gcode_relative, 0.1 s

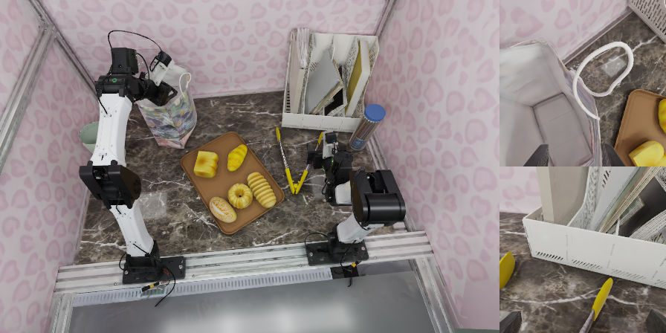R 372 -315 105, 97 4 -24, 5 -100 5, 93. L 516 204 296, 58 -43 -69, -66 -75 -9, 43. Camera -176 -10 979, 48 -3 -88, -9 -100 -2

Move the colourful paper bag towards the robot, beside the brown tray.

T2 G91 G1 X0.2 Y-0.4 Z0.1 A0.2 B-0.2 C0.0 S42.2
